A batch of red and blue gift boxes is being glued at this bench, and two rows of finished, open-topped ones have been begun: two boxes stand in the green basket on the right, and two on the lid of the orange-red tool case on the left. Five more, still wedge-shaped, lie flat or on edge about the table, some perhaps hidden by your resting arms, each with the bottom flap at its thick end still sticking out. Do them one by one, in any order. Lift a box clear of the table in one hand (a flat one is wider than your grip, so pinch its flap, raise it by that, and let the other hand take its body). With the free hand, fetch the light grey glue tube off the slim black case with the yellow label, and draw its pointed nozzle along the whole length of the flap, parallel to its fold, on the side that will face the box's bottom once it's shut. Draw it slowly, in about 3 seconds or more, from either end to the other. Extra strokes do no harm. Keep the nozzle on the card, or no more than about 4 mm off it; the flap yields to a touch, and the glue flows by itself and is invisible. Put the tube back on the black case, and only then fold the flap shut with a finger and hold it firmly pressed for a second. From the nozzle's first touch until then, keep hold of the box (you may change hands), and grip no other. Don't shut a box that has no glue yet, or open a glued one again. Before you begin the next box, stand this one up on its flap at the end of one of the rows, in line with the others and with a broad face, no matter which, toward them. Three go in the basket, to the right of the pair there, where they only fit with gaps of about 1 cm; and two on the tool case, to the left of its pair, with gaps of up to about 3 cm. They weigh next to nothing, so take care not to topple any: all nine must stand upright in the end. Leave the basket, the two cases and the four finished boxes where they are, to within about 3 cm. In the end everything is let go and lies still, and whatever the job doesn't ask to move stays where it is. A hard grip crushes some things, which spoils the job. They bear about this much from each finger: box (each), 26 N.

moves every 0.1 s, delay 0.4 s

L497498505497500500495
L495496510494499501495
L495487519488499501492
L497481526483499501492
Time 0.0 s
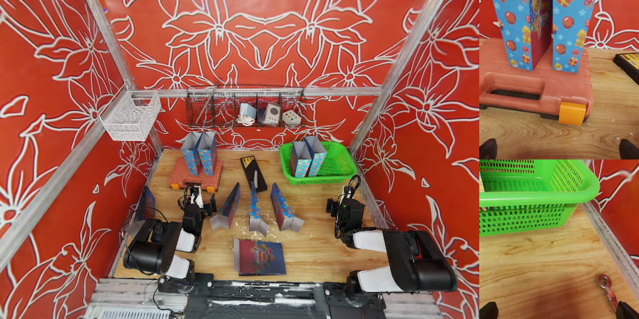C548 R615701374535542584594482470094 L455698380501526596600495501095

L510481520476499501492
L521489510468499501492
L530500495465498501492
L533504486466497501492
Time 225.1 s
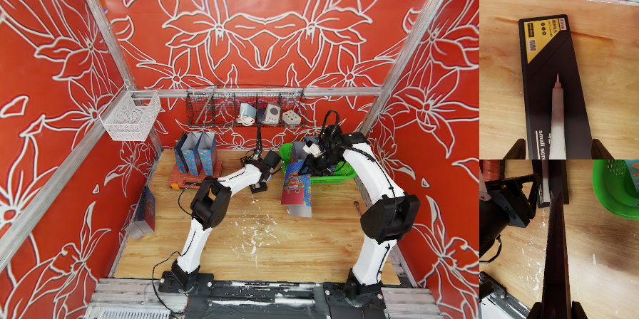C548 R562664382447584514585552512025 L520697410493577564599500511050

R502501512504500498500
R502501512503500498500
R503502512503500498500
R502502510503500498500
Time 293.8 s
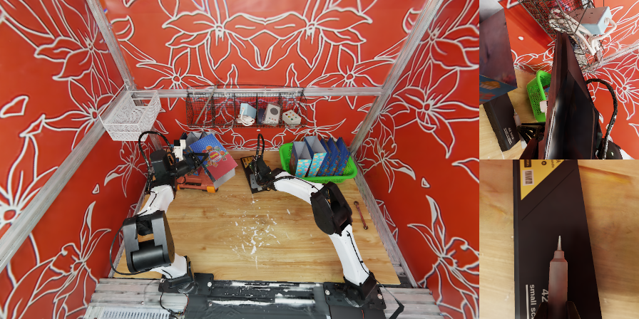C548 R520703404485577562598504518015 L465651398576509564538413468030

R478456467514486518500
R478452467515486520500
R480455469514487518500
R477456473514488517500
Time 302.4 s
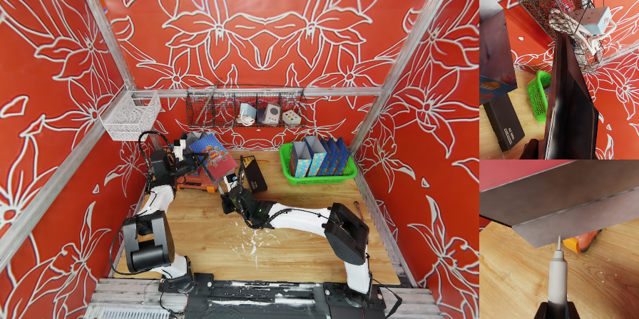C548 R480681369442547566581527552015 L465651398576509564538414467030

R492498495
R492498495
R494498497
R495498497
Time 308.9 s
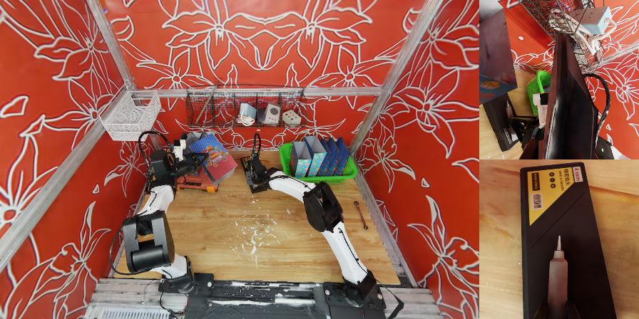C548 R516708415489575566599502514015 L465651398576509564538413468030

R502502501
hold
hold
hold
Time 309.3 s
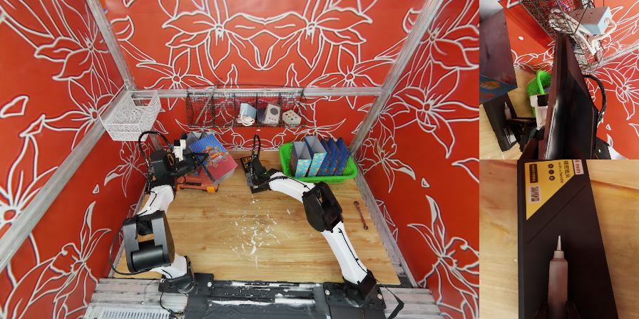C548 R517710414489575565599501515015 L465651398576509564538413468030

hold
R500500499499500500533
R499500499499500500533
R499500499500500500520
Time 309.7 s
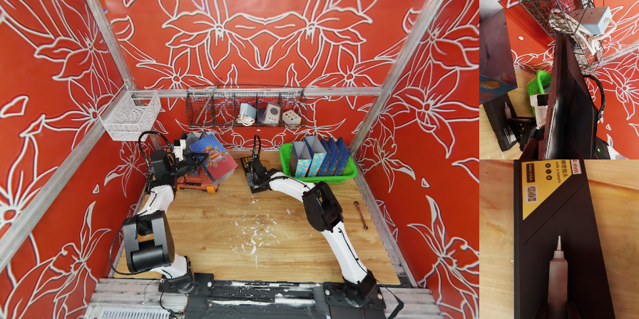C548 R517711415490575565599500515015 L465651398576509564538413468030

hold
hold
hold
R500494499
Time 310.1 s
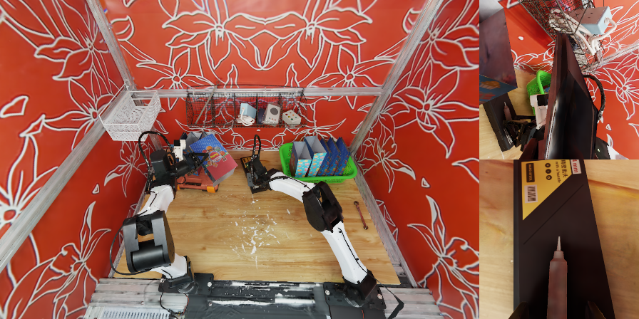C548 R517711415490575565599500515047 L465651398576509564538413468030

R500488499
R500474499
R500460498
R496449490504500503500
R494445480508500505500
R497452479508500504500
R490453473512500507495
R485458470516501509495
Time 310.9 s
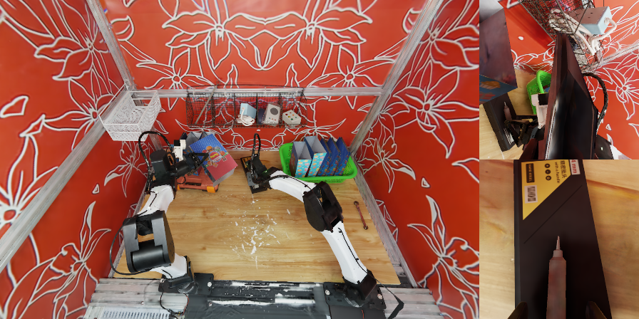C548 R517707415490576564599500515047 L465651398576509564538413468030

R486462463517501510492
R486462477515501510492
R486458480517502512492
R487457479519503512492
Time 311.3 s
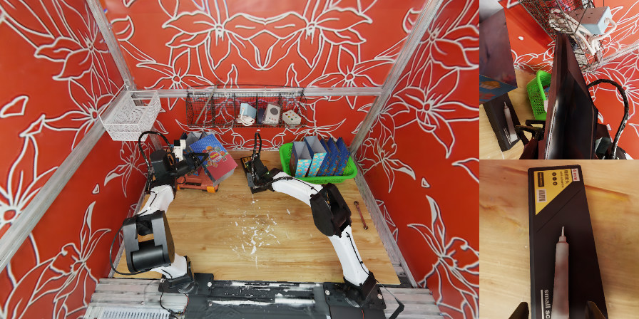C548 R517701405489573567599499516043 L465651398576509564538413468030

R490460468519503512492
R488461476516502511492
R485459475517502512492
R486459475519503513492
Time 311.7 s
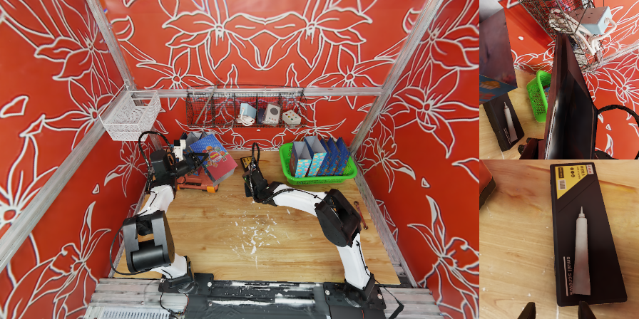C548 R513699395486567573598501518034 L465651398576509564538413468030

R488462466519504512492
R489464474516503511492
R486461475517503512492 L501499499
R486460475518504513494 L501499498499500500500
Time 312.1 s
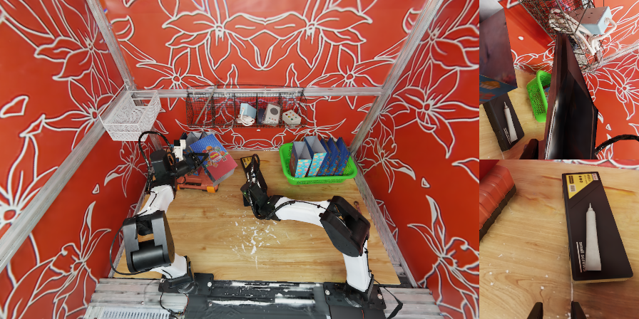C548 R510696385482557580598503519022 L465651398576509564538413468030

R486461469520504513495 L501498498
R488464475516503511495 L501498498
R485462477516503511495 L504494493496499500500
R482461479518504511500 L506490488493498501500
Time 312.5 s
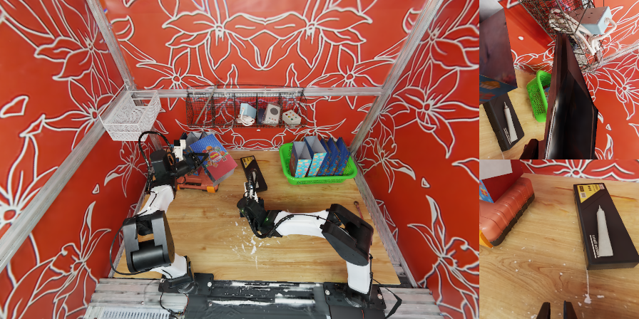C548 R505694375480546587598504521011 L465651398576510564538413468030

R479464474519504511500 L508486485491497501500
R471469472520502509500 L509483481489496502500
R468473476520502508500 L510485480485495502500
R468469483520503508500 L510489478482495501500
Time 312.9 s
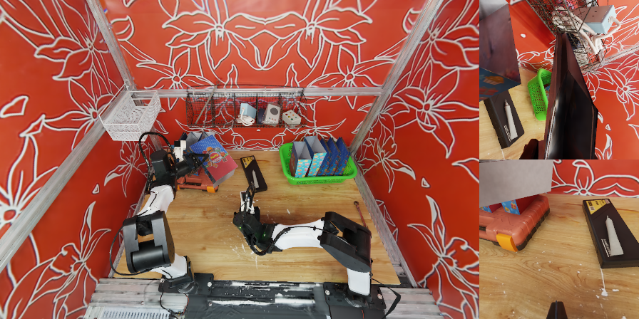C548 R499687365477529593597509521000 L466652397576513564538412473030

R465462489520503510500 L509494478481494501500
R463457491519503510500 L508498478480494502500
R461457492519502510500 L507500478479493502500
R475467494514501507500 L504501484484495501500
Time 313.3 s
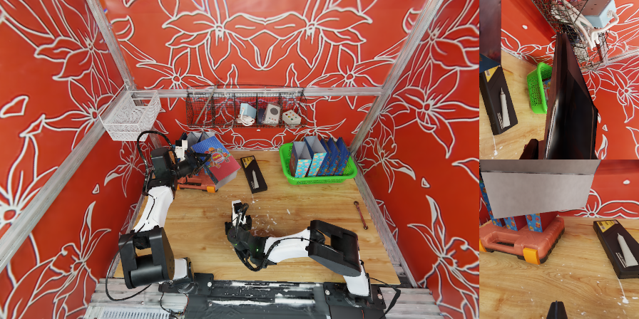C548 R490685357475513596597508524000 L469647392574519565540410481030

R475470496513501505500 L503502483482494501500
R472470499513500504500 L503504482480493501500
R470471499512500505500 L504502483481494501500
R476478498510499502500 L503504483479493502500
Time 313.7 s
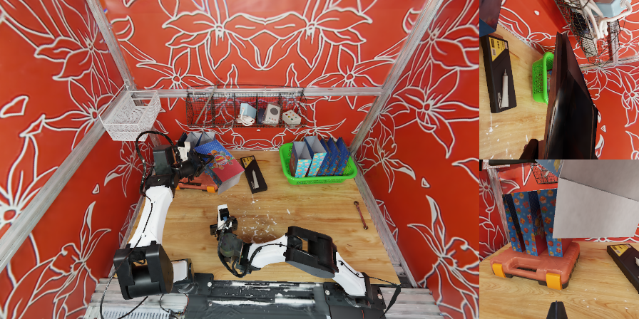C548 R477678355476494597596510524000 L472645386571531564543410497030

R481482496508498501500 L500509482476492502500
R486485495506497501500 L497514485473491503500
R490488495505496500500 L493521489470490504500
R493490494503496500500 L488529494469489505500
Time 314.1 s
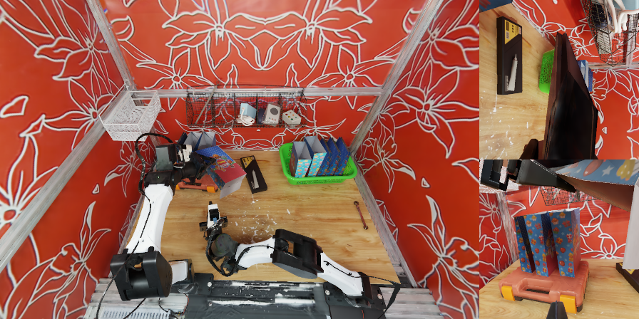C548 R468672356480482596597512522000 L474645382567544560545412515030

R493491494503496500500 L484533497468489505500
R493492494503496500500 L478535502469490505500
R493493495502496500500 L475532506472490505500
R493493495502497501500 L477526504478492504500
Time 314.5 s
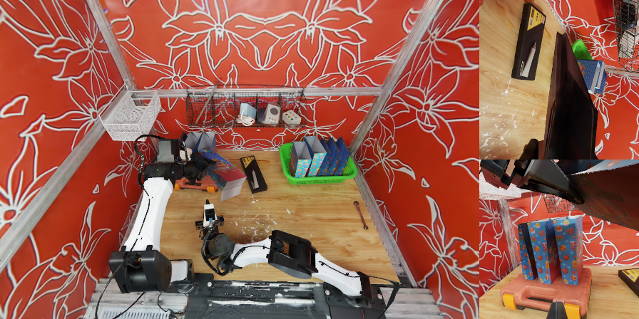C548 R467670357481479596597512522000 L474647380561558554547418534030

R495494496 L478521502482493503500
R497496498 L481515501486494503500
L483513503488495502500
L485512503490496502500
